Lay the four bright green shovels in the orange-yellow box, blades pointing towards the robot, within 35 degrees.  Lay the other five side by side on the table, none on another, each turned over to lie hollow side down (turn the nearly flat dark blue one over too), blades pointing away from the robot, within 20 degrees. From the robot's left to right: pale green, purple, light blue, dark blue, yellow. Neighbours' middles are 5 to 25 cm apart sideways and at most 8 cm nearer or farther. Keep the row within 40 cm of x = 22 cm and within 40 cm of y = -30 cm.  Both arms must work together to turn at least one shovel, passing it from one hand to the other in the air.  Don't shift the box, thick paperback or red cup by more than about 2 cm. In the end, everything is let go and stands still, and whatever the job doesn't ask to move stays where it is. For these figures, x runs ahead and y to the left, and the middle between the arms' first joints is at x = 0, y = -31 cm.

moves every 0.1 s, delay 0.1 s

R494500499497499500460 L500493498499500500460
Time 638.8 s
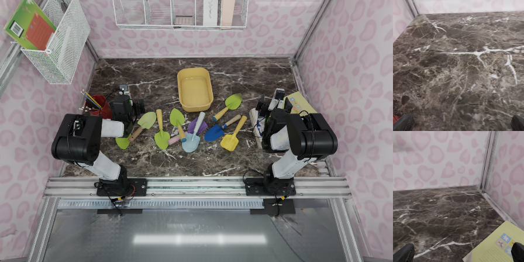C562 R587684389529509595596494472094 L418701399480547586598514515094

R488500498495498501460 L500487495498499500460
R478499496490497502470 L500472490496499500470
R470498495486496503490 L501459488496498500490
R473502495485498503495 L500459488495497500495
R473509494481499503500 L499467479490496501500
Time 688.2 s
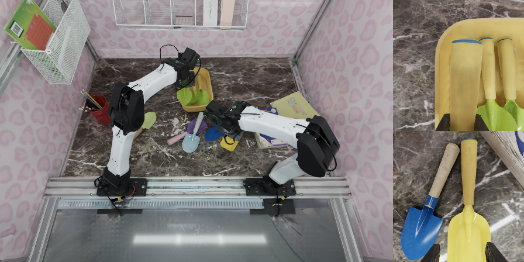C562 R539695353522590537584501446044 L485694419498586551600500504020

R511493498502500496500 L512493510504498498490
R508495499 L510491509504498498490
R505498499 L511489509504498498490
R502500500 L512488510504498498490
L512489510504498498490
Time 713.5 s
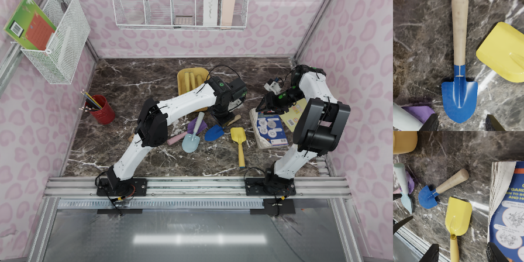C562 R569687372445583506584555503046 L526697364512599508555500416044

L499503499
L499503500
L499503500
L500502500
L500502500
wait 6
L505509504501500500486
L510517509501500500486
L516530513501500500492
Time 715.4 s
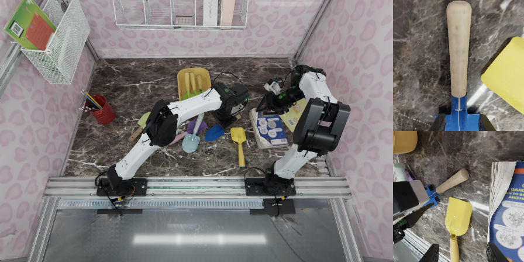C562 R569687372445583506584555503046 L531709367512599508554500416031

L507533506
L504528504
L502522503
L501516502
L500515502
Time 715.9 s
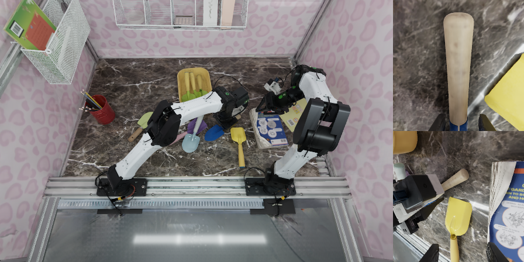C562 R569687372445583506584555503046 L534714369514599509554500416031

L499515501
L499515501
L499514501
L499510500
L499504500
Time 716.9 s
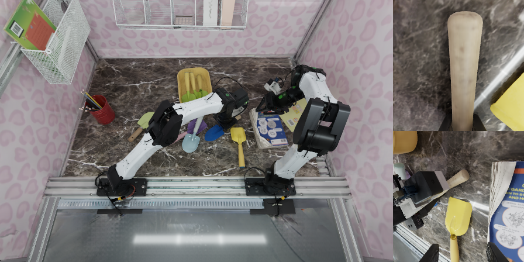C562 R569687372445583506584555503046 L533717370513599510555501416016

L500504498499500500485
L501499498
L502495498
L504481499
L506467499501500499490
L505453498502500496490
L501442496504501493490
L499443496504501492490
L497432496507503485490
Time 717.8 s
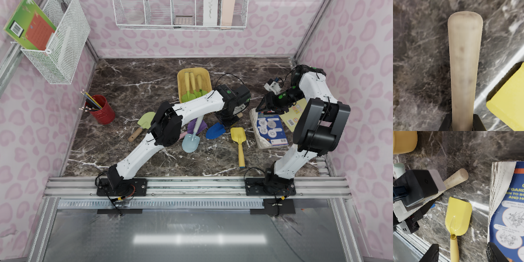C562 R569687372445583506584555503046 L534713370513599510555501416016

L496423497510505478490
L495421497513508473490
L501419502516510468490
L504424506518511466490
L504430506518512466490
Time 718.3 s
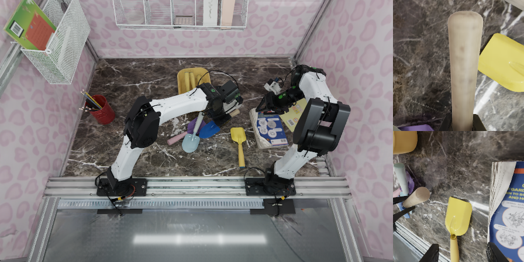C562 R569687372445583506584555503046 L527698366530594514549498413016

L504434504519513467490
L504434504521513467490
R495497498499500502506 L503434503523513467490
R490493496497501504506 L502432502524514467490
R479484491494503508500 L502434502525514469490
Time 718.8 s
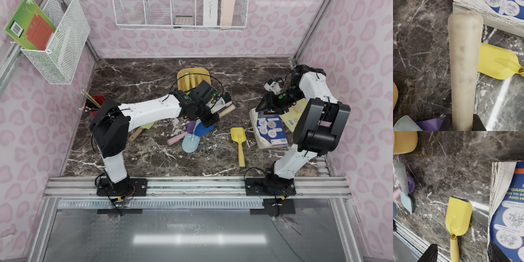C562 R568687372445583506583555503050 L520689364556580521538498408016

R469477486491504512500 L502434502526514470490
R471477486492504512500 L505440502522511474490
R468474485491505514500 L504443501523511476490
R466473484489506515500 L502444500524511476490
R468476485489505514500 L499447499522510478490
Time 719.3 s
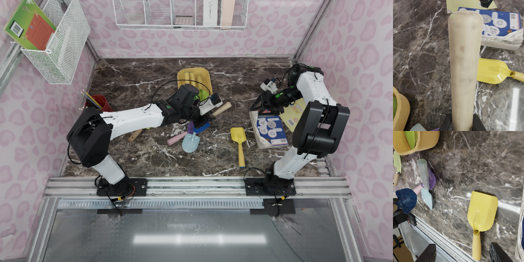C562 R560682368435576503576565497052 L517683363574562525528506404016

R465475483488506516500 L497445499524510478490
R463474481486507518500 L497443499527511477490
R467478483487506516500 L498446498525510480490
R465478482486506516500 L496447497526510480490
R463478482486507517500 L495446496528510480490
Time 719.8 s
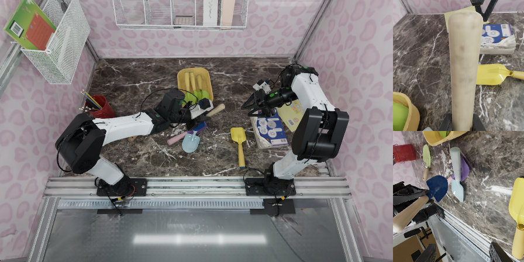C562 R547674363423563500563576486052 L512680363584546527521518404016

R468481484487506515500 L495449495526509481490
R466479487488506516500 L494449495528509482490
R464479489488507517500 L494448494530510482490
R467482490489506515500 L493451494528509484490
R465480491490506516500 L493451493529509484490
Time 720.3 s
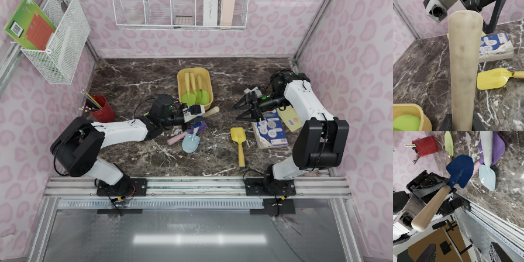C562 R534668356413548496547583471052 L508678361591531527516534407016

R463479494490507516500 L493451493530509485490
R463481494490506516500 L492454492529508486490
R463479497490506515500 L492455492530508487490
R466478502492506514500 L493455492529508488490
R469480504493506513500 L493457492528507489490
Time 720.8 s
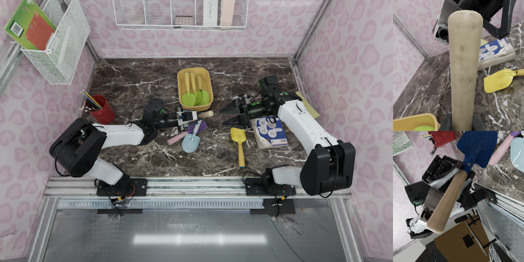C562 R520664349406533497531585458052 L504676360595518526513551415016

R473480506495505512500 L494460492525506490490
R477480508497505510500 L493463491526506491490
R481481509499505508500 L493464491526506491490
R484484508500505506500 L493465492526506492490
R488487508501505505500 L495467493523506492490
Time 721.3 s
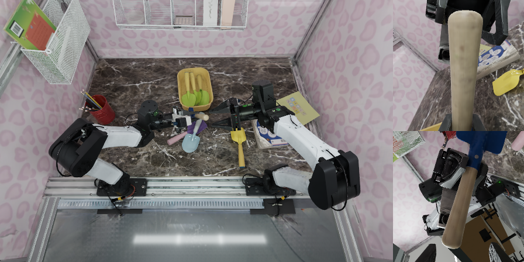C562 R511660347403522497521584450052 L501672359597508523512566426016

R492491509502504503500 L494469493523506493490
R495493509503504502500 L494471492524506494490
R497495508504503501500 L493473491524505495490
R497496507504503501500 L494474492523505495490
R497497506504503501500 L495475492521504495490
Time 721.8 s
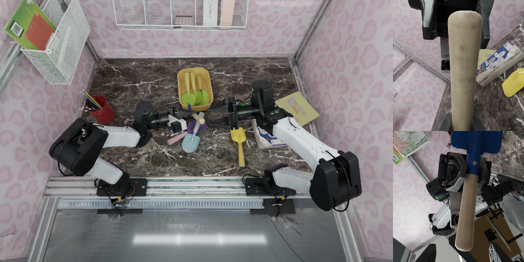C562 R509658348402519498517584448052 L499669358598501519511579439016

R497498505503502501500 L497476494517504495490
R498499503 L498478495513503496490
R499499502 L499479496510502496490
L499480497509501496490
L499480497508501496490
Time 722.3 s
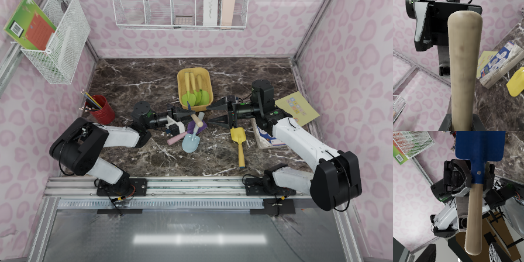C562 R509657349402518501515586451052 L498668357599499516510584446016

L499480497508501496490
L499481498507501496490
L499483498506501497490
L499487499504500498490
L500492501
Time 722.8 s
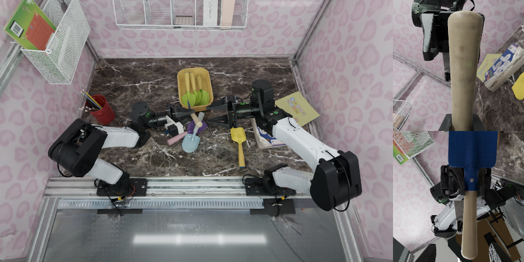C562 R509657349402518501515586451052 L498664356599495515512586451016

L501496502
L501499502
L501501502
L500502501
L500503501
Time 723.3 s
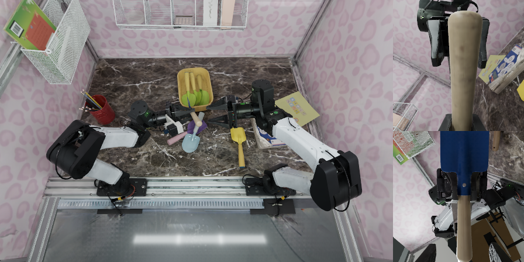C562 R509657349402518501515586451052 L498662356599493515513587453016

L500503501
L500503501
L500503501
L500502500
hold
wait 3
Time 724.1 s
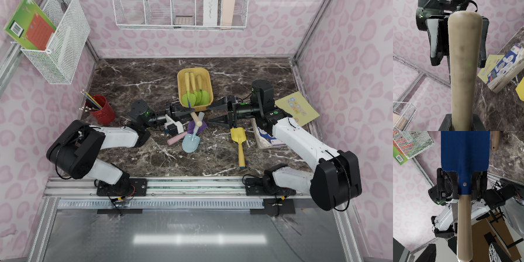C562 R509658349402518501515585450052 L498663356599494515512587452016

hold
R494502499
R487503498
R475505498
R466504501
R468501505503504501500
R474498510503506501500
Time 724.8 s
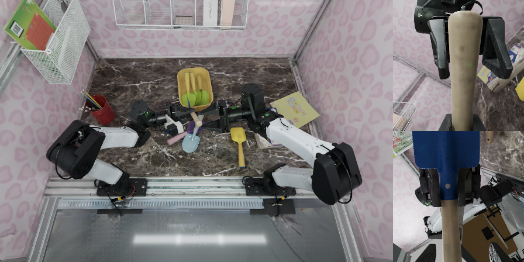C562 R500662345402520495520584449052 L498663356599494515512587452016

R487494513504507502500
R494491513504506502500
R498490511504505503500
R498491509503504503500
R499491508503503502500
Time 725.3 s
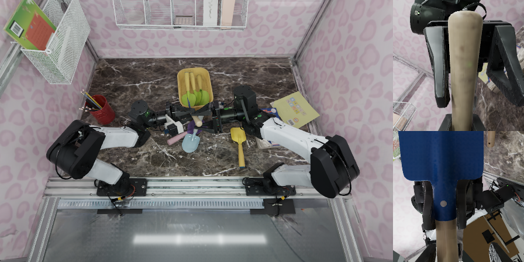C562 R496663346402521498519584449052 L498663356599494515512587452016

R499492507503503502500
R499493506502502502460
R499494505502502501460
R500495503501501501468
R500498501500500500483
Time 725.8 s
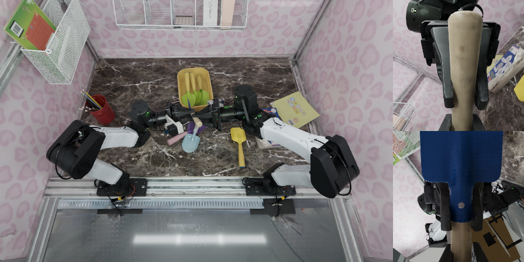C562 R495661348402519500516585450019 L498663356599495514511587451016

R500498501500500500483
R500498501500500500483
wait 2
L500499501501500499531
L500499501501500499531
L500500501501500500524
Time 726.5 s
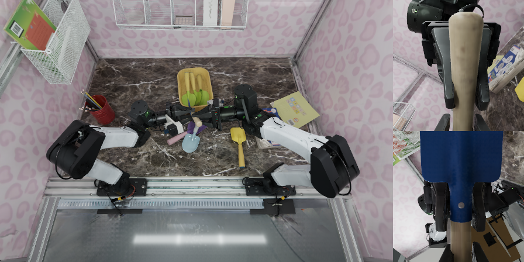C562 R495661348402519500517585450018 L498662356599494514513587452034

L501504501
R500498500 L501506501
L501505501
R503498499 L494506499
R505498499 L487506498
R511500498502499498490 L478508496496499502500
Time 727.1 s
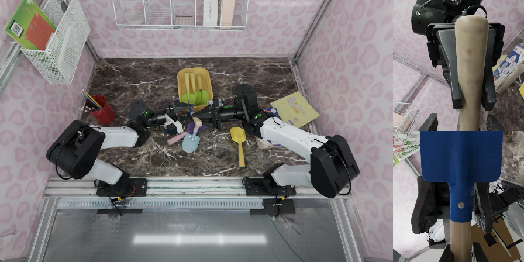C562 R495661348402520501517585450018 L497661357598493516514588454046

R516501495503498495490 L473509490494498502500
R518506490507496489490 L480510490488495504500
R518510485510494484490 L490511493483493505500
R518520481511493479490 L499515498478489507500
R520530481510493475490 L503522503474485508500
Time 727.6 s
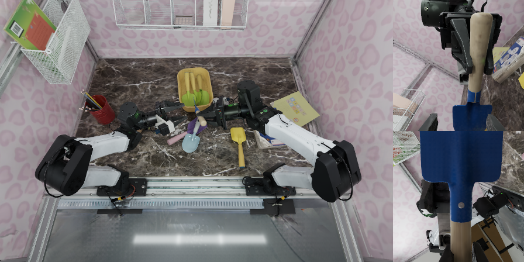C562 R501662349405530502526585454018 L489660357597495524516586451046

R522537480510494472490 L505526505472483509500
R522538479510493471490 L504525509472481510500
R523539479511493471490 L502522512472480510500
R524538481511494471490 L501521512473479509500
R524538483511494471490 L500522510474479509500
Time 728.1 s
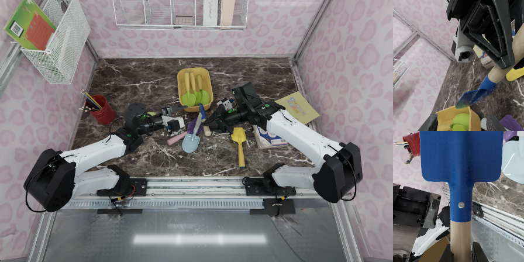C562 R507672344419558502554577466018 L492665357590514541519571433046

R524536484512494471490 L499522509474479509500
R525534486513494471490 L498520508475479509500
R526535488513495471490 L498518508476479508500
R527535489512496471490 L499521507476479508500
R527536490512496471490 L499524506475479509500
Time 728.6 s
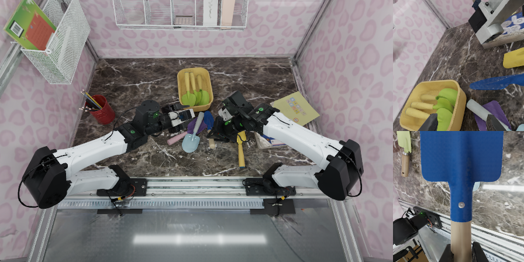C562 R513683338442581505579558480018 L493670360576536553529554421046

R529539490511497470490 L498523506475479509500
R531542490511497469490 L498521505476479508500
R533545490510498468490 L498520504477479508500
R535545490510498468490 L498522501477480508500
R535541491511499469490 L498521501477480508500
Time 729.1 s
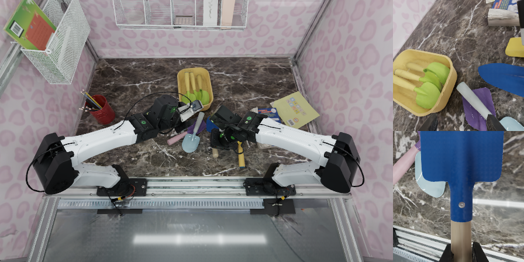C562 R517693334468594514594533494018 L495676363558559556544536418046

R536538492511500469490 L497521500476480508500
R533530495510501474490 L497520499476480508500
R531524497508502478490 L497521497476480508500
R528516500506503484490 L497522496477480509500
R524512500504503488490 L497522495477480509500
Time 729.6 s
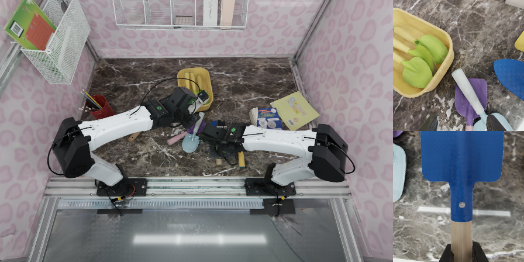C562 R522702331491597523600509500018 L497681366538578550560520423046

R522510499502502490490 L496521494476481509500
R521510497501502491490 L495520493476481509500
R521510496501501491490 L495520492476481510500
R521510496500501491490 L495521491475481510500
R517508497500501492490 L494521490475481510500
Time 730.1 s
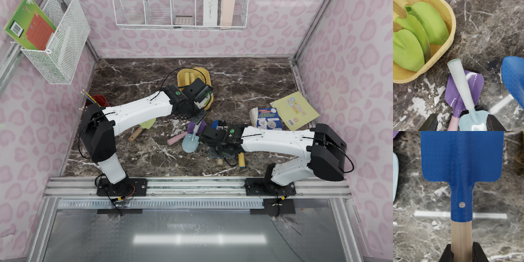C562 R524703332495596526600505499018 L500686368521591535575508434046

R511504499500501495490 L492519489476482509500
R506502499 L491516487480486508500
R504501499 L491514487481487508500
L492513488481487508500
L494512489482488507500
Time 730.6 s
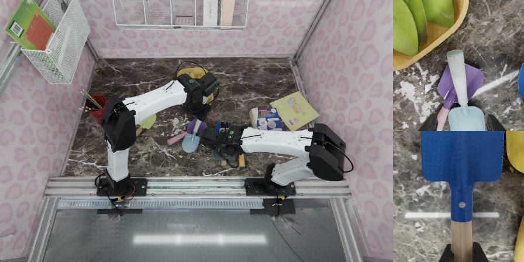C562 R527704331501597526600499498018 L501690369508598518586502449046

L492512488484490507500
L491511486485492507500
L492508486488494506500
L493507488491496505500
L492506488493498504500
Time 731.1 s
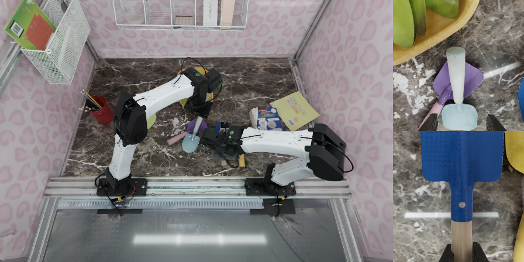C562 R528704331501597526600499498018 L502692369503600508591500458046

L493505490494498504500
L494505491495499503500
L494505491495499503500
L495505493496499503500
L496505495497499503500
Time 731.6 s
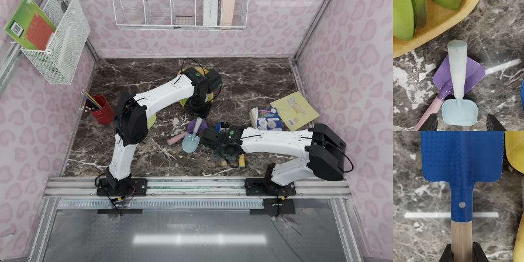C562 R528704331501597526600499498018 L501693367502600505591500459046

L497504497
L499501498
hold
hold
hold
